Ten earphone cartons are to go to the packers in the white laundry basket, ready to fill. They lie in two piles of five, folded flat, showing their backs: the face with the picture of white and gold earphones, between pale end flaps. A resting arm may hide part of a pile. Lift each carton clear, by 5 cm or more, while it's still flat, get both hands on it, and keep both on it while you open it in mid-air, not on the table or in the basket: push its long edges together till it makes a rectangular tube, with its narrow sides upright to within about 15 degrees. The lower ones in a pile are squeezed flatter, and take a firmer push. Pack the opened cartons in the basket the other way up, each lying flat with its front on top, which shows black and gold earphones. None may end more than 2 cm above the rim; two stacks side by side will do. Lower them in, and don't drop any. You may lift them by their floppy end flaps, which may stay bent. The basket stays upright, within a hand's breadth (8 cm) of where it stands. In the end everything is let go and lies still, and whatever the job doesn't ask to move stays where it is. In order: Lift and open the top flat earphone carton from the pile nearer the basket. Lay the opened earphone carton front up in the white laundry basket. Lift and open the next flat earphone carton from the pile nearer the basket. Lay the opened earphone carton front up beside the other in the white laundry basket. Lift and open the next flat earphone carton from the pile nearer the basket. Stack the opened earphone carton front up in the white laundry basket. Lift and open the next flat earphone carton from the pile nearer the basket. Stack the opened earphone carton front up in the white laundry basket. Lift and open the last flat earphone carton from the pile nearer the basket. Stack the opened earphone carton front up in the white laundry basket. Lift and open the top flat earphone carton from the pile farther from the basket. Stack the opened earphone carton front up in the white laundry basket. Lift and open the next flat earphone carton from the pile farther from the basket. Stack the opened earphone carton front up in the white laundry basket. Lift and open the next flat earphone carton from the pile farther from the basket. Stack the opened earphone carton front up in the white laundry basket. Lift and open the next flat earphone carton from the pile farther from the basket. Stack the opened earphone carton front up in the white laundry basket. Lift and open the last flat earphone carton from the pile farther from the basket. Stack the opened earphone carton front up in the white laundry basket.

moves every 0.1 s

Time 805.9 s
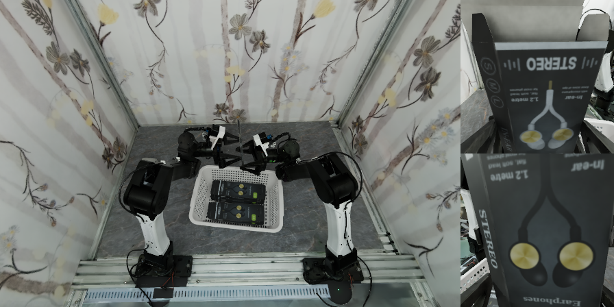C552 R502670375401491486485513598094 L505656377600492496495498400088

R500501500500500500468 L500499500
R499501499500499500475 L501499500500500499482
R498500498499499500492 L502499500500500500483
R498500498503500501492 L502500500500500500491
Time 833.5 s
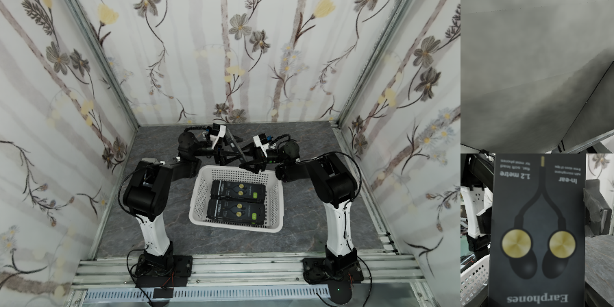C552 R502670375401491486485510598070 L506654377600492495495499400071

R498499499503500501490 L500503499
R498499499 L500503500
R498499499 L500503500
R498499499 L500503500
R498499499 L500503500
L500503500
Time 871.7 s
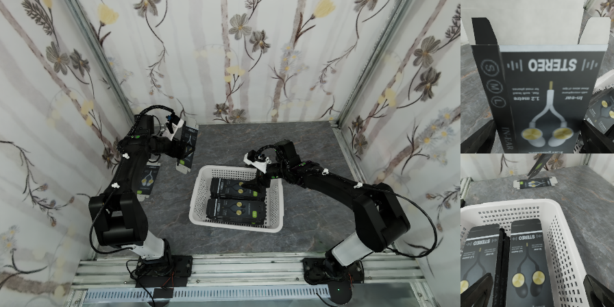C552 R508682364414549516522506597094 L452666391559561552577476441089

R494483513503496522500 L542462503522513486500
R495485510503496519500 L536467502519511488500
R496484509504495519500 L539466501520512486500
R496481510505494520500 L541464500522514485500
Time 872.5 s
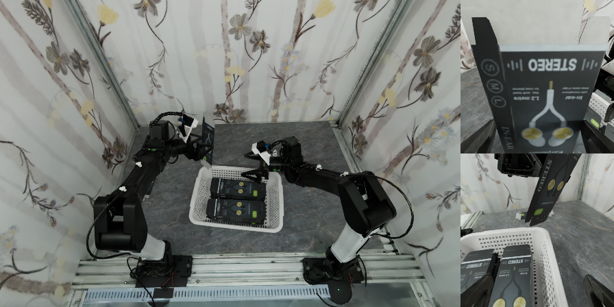C552 R507677373403520514517511598094 L474660389582533547556473421089

R502485508504494517500 L543468492524518484500
R502483506505493516500 L538472493523517484500
R502481505506493516500 L534477494521516485500
R503481504506493515500 L530479493519515486500
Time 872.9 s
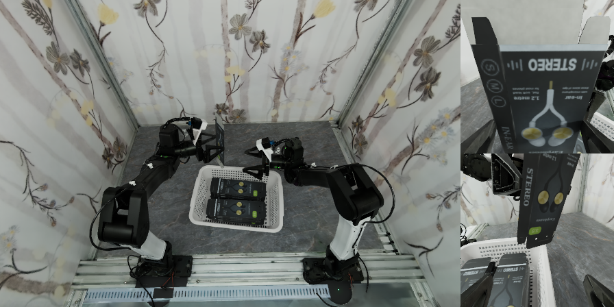C552 R508677378401507511512513598094 L485658387592515536539476411089

R503480504507493513500 L527479492519514487500
R503478503508493511500 L524480491519514489500
R502477503509493510500 L522482490518513490500
R503480502508494509500 L519484490517512491500
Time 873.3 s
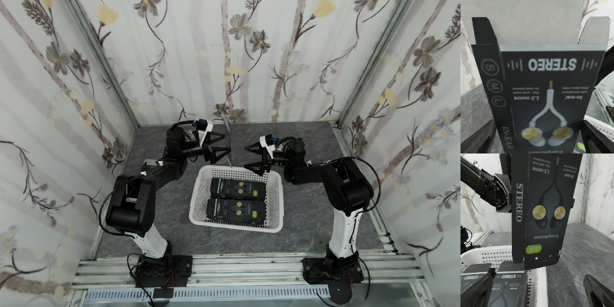C552 R509674380400497506505512599094 L493657385597503524524481405089

R503485501507494507500 L516486489516511492500
R502488499506496505500 L511487491514508494500
R502489499506496504500 L509488492513507495500
R502490499505496504500 L509489492512507496500
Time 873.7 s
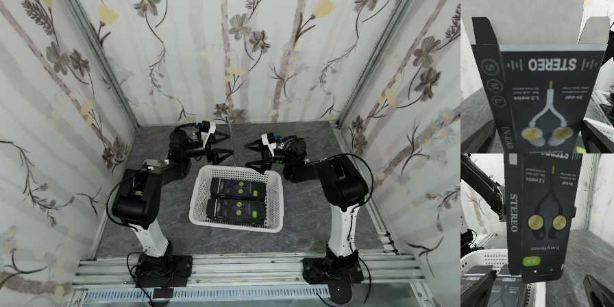C552 R510672381400493501500509600094 L496657384599497516515486402089

R502492500505497503500 L508490494510506496500
R503494500504497502500 L508491495510506497500
R502494500504497502500 L508489495511507497500
R502494502505497502500 L509488496512507497500
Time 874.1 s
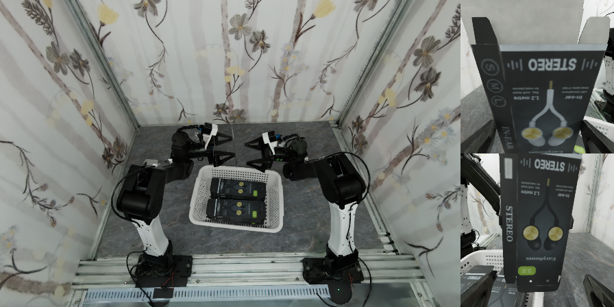C552 R510670382400491498497507600094 L498659382600495509508488401089

R502496502505496501500 L509488496513508497500
R502497500504497501500 L506488497511505497500
R502497499503498501500 L504487498510503497500
R501498498 L503487498509501498500
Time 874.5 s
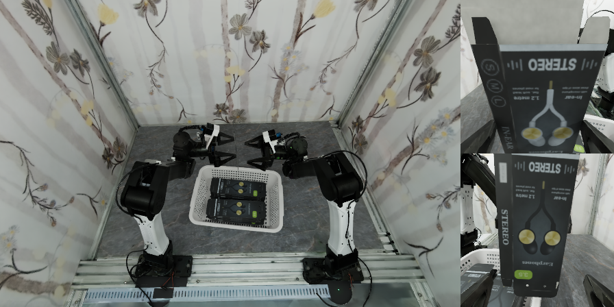C552 R511670383401491495495505600094 L499659381600494503502491400089

R501499498 L502487499508500498500
R501498499 L503488500508500498500
L502488501508500498500
L502489501507500498500
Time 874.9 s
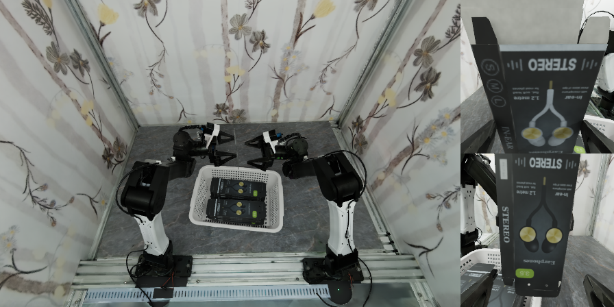C552 R511670382401491494494504600094 L500657381600494502501495400089

L501493501505499498500
L501497500
hold
L500501502
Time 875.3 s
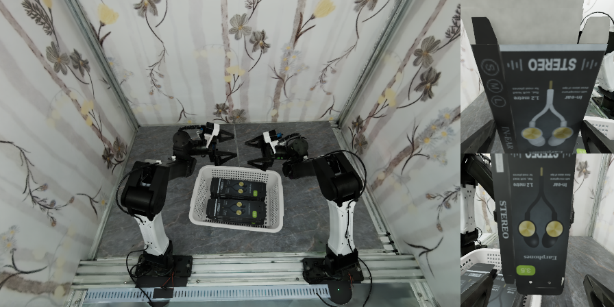C552 R511670382401490494494503600094 L500655380600492501501499400089

L499502502
L499502502
L500502502
L500503501
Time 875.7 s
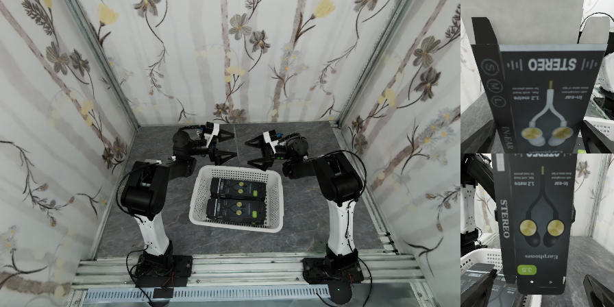C552 R511670382401490494494503600094 L500655381600492502502499400089

L499503501
L500503500
L500502500
L499502500
L499502500
R496501497498499500500 L502502498499501501500
R493501495497498500500 L504502496
R491501493496497500500 L505502495499502501500
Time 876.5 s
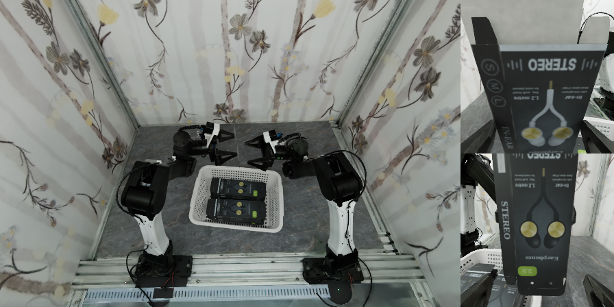C552 R511670382401490494494504600094 L501656381600492502502498400089

R493501495497498500500 L505501495
R491500493497497500500 L505500495
R489499491497497500500 L505499495501502500500
R487499490497496500500 L505499494
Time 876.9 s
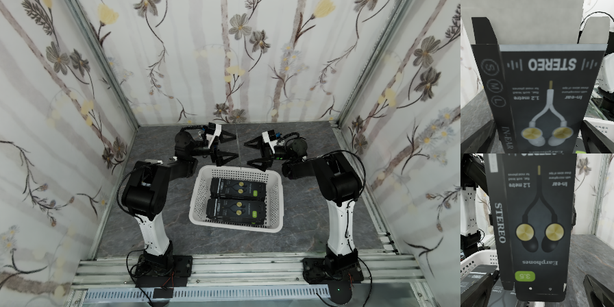C552 R510670381401490493493507599094 L502656380600492501500497400089

R489499491497497500500 L504499495
R491499493498497500500 L503499496501502500500
R493499494 L502499496
R494499495 L502498497
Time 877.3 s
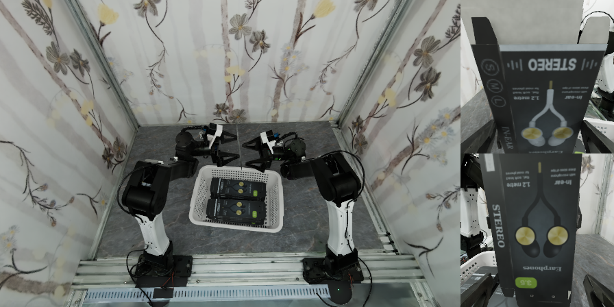C552 R508670380401490492491509599094 L503656380600492500500497400089

R494499495 L502498497
R494499495 L502498497
R494499495 L502498497
R495499496 L501498497
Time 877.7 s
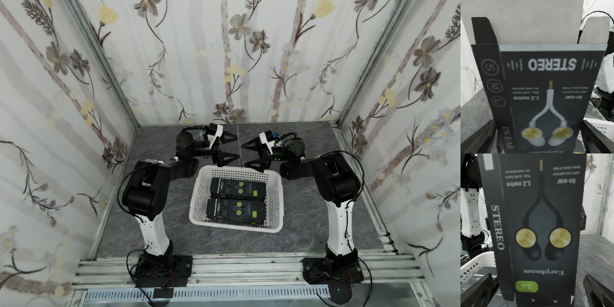C552 R507670379401490491490509599094 L503656379600492499499497400089

R497499498 L500498498
L500499499
hold
hold
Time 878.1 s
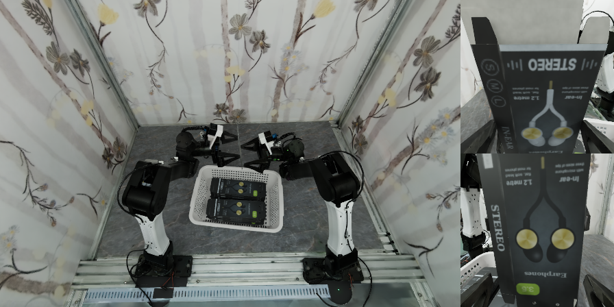C552 R507670379401490490489510599094 L503656379600492499499498400089

hold
hold
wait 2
R497499498 L500499500
R495499495500499500500
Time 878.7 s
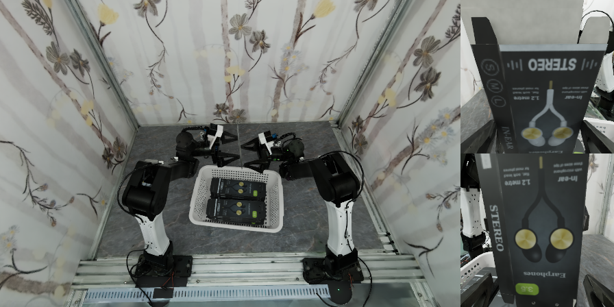C552 R507670379401491490489510599094 L503656379600492499498498400089

R493499494
R493499494501498500500 L502499498
R494498494 L504499497500501500500
R496498496 L504499497
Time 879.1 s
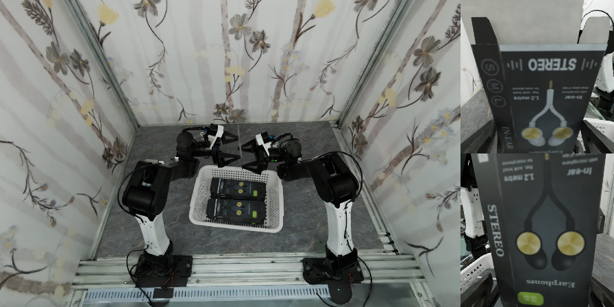C552 R504670377401491488487511598094 L504656378600492498498498400089

R496498496501499501500 L504499497
R496497495 L504499497500501500500
R498497496500499501500 L503499498
R499498498498499500500 L502499498
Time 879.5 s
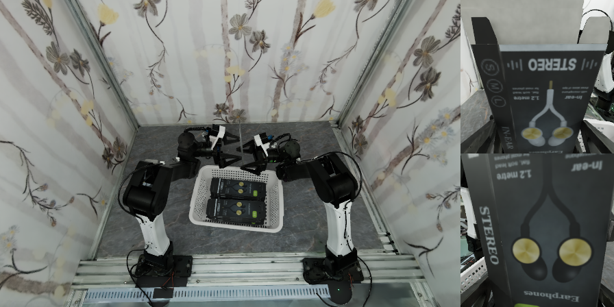C552 R503670376401491486485512598094 L505656377600492496496498400089

R500498499
hold
hold
hold
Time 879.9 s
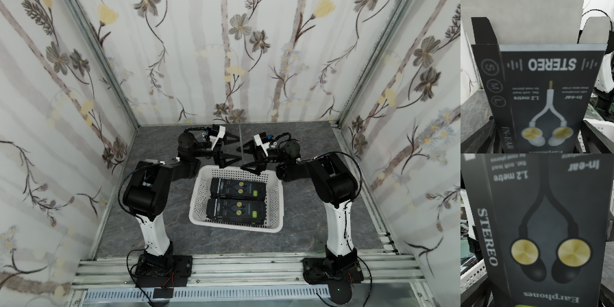C552 R503670376401491486485514598094 L505656377600493496496498400089

hold
hold
hold
hold
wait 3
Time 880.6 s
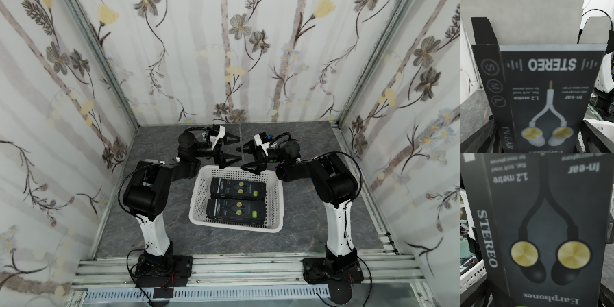C552 R503670376401491486485514598094 L505656377600493496496497400089

hold
hold
R501499500501500500468
R500499500500500500468
R499499499500500500473 L501499499500500500482
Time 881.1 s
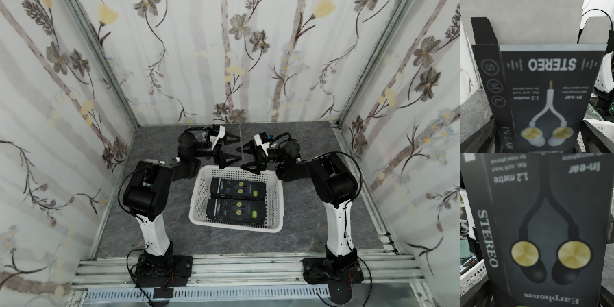C552 R503670376401491486485513598090 L505656377600493496496498400089

R498499497500499500473 L502499498500501500482
R498499498503500501473 L502499498500501500483
R498499498507500501490 L502499498500501500483
R498499498506500501490 L502499499500501500483
R498500498506500501490 L502499499
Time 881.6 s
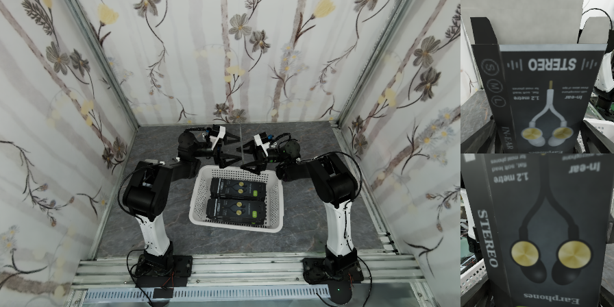C552 R503670376401490486485512598090 L505656377600493496496499400088

R498500498505500501490 L501499499
R498499498505500501490
R498500498505500501490
R498500498505500501490
R498499498505500501490
R498500498504500501490
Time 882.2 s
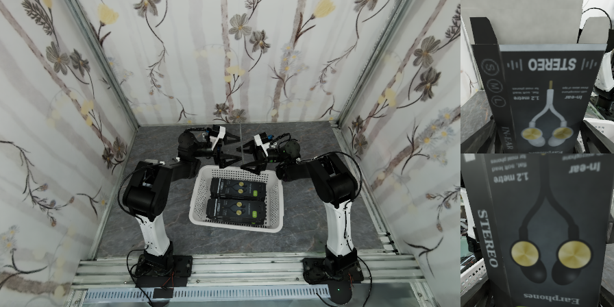C552 R503670376401490486485511598090 L505656377600493496496500400088

R499500498504500500490
R499500498503500500490
R499500498
R499501498 L501500500497500500490
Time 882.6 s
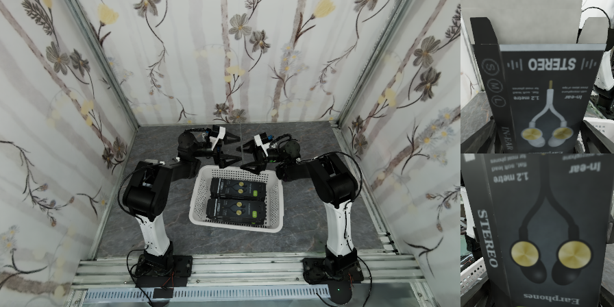C552 R503670376401490486486509599090 L505656377600493495496502400088

R499501498 L501501501496500500490
R499501498 L501501501496500500490
L501501502496499500490
R501501501497500500485 L501501502499499500493
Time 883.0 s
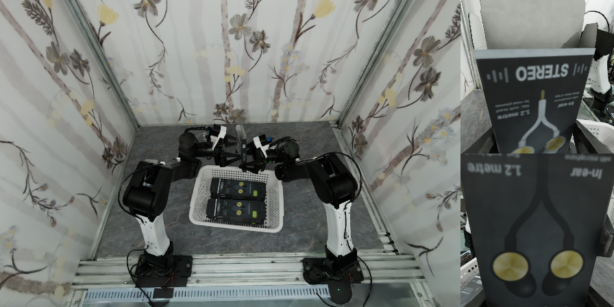C552 R502670375402491485485503599070 L506656376600493494494496400072

R503501502494500499492 L499501504503498500500
R503500502494500499492 L499501503503498500500
R503500502495500499492 L499501503504498500500
R503500502495500499490 L499501503504498499500
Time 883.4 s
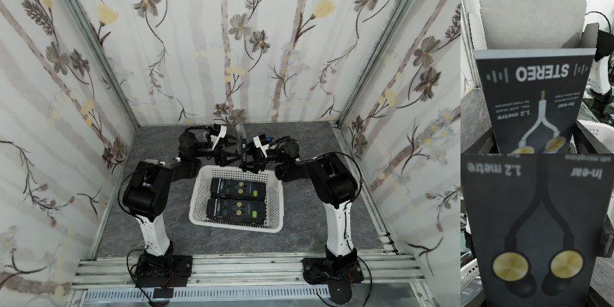C552 R502670375402491485485505599070 L506656376600493495495494400072

R503501502496500500490 L499501502504499499500
R502500501 L498501501504499499500
L498501500504500500500
L498502500
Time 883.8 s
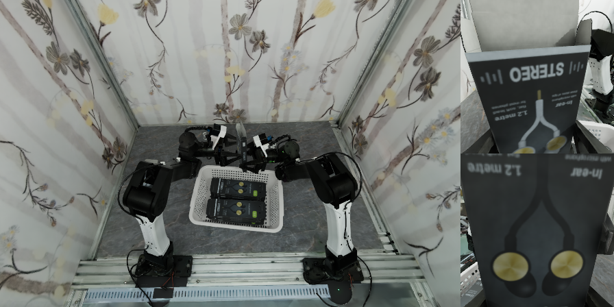C552 R502669375402490485484508598070 L506655376600492496496496400072

R501502501 L498502500
R500502501 L499502500
R500502500
R500502500
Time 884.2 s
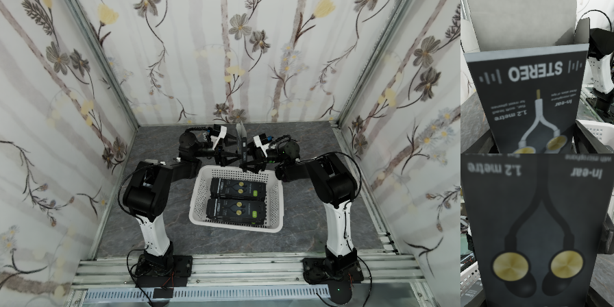C552 R502669374402490485484507598070 L506655376600492496495498400072

R500502501
R500502501
hold
hold
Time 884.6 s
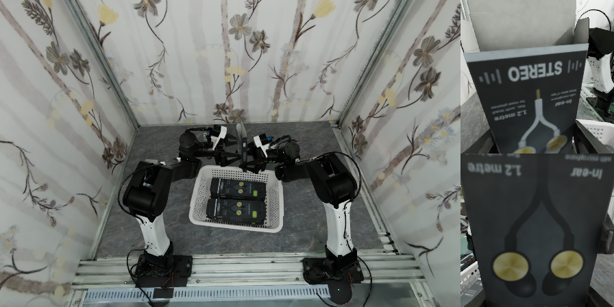C552 R502669374402490485484507599070 L506655376600492495495499400072

hold
L499501500499500500523
L498501500499500500523
R499500499500502499490 L489502501498500500513
